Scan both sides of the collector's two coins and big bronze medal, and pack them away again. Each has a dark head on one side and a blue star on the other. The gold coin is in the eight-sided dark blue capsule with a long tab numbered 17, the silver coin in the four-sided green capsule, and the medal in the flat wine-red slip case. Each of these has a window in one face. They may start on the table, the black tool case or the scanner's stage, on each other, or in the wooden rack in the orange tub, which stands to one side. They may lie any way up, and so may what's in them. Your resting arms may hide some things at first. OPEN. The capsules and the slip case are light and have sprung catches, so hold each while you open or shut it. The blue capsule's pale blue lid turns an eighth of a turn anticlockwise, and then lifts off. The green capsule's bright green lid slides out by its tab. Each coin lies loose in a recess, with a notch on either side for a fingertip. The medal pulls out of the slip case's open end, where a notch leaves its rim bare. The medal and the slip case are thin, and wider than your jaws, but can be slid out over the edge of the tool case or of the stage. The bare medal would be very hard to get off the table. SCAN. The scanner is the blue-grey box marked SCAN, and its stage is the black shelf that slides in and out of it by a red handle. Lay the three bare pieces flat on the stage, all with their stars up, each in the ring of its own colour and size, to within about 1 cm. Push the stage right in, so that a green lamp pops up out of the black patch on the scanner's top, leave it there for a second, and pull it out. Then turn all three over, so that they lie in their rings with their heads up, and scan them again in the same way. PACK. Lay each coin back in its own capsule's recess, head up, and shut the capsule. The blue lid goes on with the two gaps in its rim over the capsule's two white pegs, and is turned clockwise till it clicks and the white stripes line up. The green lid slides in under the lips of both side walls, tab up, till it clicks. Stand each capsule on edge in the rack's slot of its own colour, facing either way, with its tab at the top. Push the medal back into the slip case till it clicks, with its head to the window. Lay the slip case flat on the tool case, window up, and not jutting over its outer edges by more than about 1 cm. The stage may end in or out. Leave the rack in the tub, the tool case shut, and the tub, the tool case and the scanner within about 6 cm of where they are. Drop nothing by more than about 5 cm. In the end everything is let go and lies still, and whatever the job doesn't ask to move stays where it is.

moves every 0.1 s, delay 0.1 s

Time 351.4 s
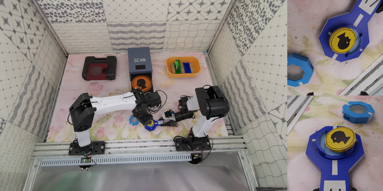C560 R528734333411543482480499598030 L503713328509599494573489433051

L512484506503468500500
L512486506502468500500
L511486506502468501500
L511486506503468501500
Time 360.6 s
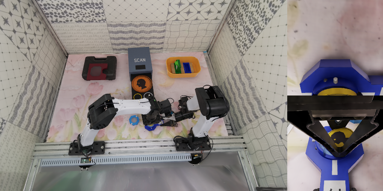C560 R528734333411543482480499598030 L512730331500600502598499519040

L501502490
L501502490
L501502490
L501502490
L501502490
L501502490
L501502490497500500514
L501502490497500500511
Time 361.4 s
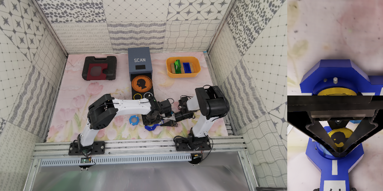C560 R528734333411543482480499598030 L512730331501600502598499519043

L501500491497499500507
L500497494
L500497494
L500497494
L500497494
L500497494
L500497494
L500497494
L500497494
L500497494
L500497494
L500497494
L497481495
L494465496
L478451497
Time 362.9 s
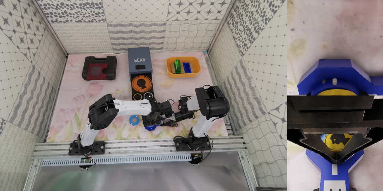C560 R528734333411543482480498598030 L512731330499600501598501518051

L465438500
L478439502500499497500
L494448504
L507472503
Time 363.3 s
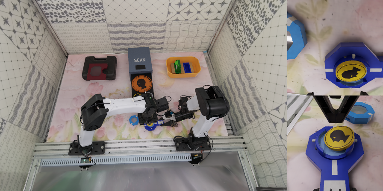C560 R528734333411543482479498598030 L507718329501600500598499519051

L508489502
L503500500
L502500500
L505496501
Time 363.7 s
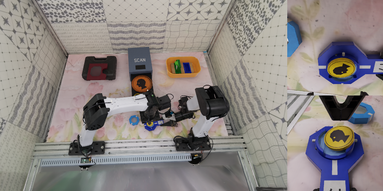C560 R528734333411543482479498598030 L509719330499600500598501519051

L507493502
L509493502501500497500
L510493502501500497500
L510491502501500496500
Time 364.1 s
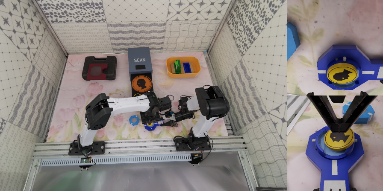C560 R528734333411543482480498598030 L510722330498600499598503519051

L508489502501500496500
L507487502501500496500
L506487502501500497500
L505487501
